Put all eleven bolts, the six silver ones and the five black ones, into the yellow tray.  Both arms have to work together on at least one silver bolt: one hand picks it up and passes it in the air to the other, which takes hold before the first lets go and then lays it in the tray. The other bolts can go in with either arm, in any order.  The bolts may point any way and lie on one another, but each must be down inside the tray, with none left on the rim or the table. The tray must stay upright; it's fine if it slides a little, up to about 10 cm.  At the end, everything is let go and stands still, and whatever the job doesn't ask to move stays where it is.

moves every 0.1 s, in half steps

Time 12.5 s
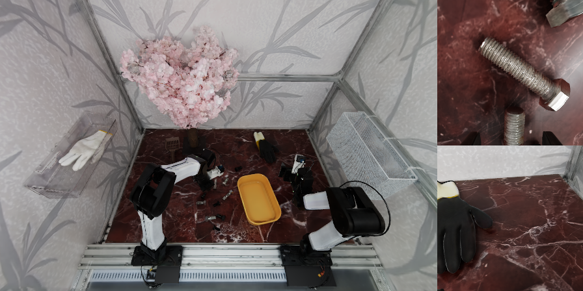C551 R600695378518533593598493484093 L486713358515598513555503416043

L501522493
L501522493
L501520493
L500518491
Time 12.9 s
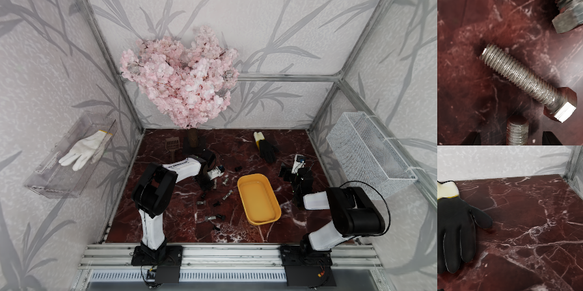C551 R600695378518533593598493484093 L486715359515598513555503416043

L499514489
L499512489
L499512489
L497510490
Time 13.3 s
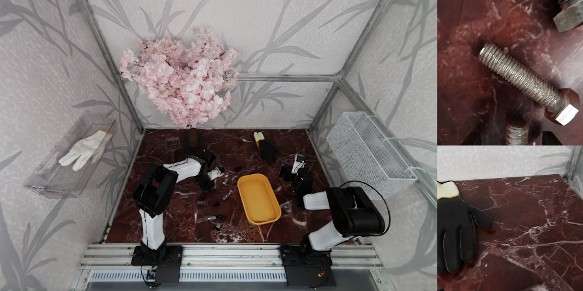C551 R600695378518533593598493484093 L486716358515598513555503416043

L498508492
L498504496
hold
hold
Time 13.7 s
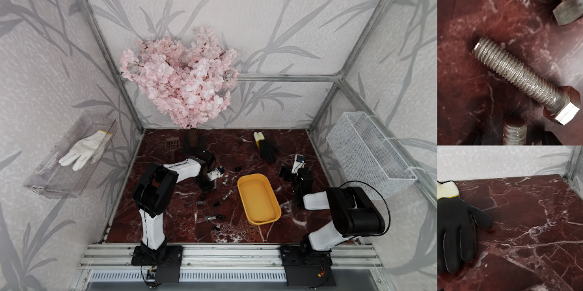C551 R600695378518533593598493484093 L486716358515598513555502416043

hold
L500500500501500502486
L500502500499500503486
L500502500500500500492
